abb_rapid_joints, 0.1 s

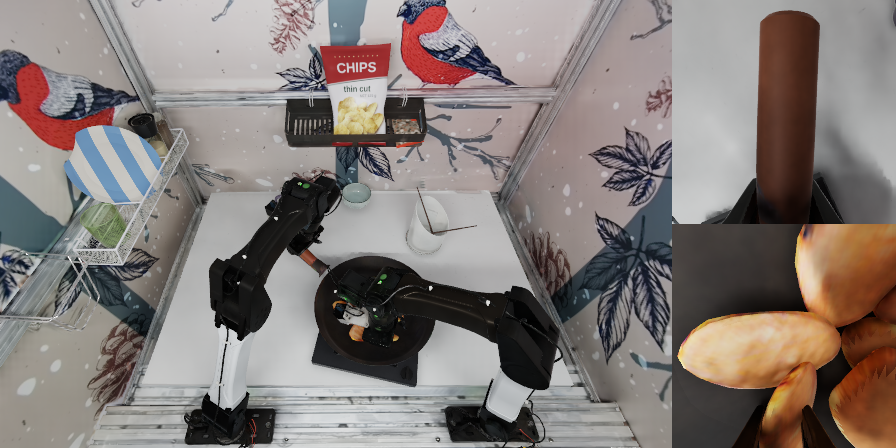R joints 56 101 76 -66 4 -14, 184 -54 84, 2 -6 -100, 94 -34 4, 24. L joints -28 122 126 -91 -21 -80, 392 162 182, 20 29 -94, 80 -60 -2, 31. Camera -119 51 884, 64 0 -77, -1 -100 -1
T_ROB_R: MoveAbsJ [56.3,100.9,75.6,-66.2,4.3,-13.9], vmax, fine, tool0;
T_ROB_R: g_MoveTo 24.0;
T_ROB_L: MoveAbsJ [-28.2,122.0,126.1,-90.9,-20.7,-80.1], vmax, fine, tool0;
T_ROB_L: g_MoveTo 31.2;

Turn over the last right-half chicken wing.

T_ROB_R: MoveAbsJ [55.5,101.7,75.2,-66.3,5.8,-14.1], vmax, fine, tool0;
T_ROB_R: g_MoveTo 11.2;
T_ROB_L: g_MoveTo 24.5;
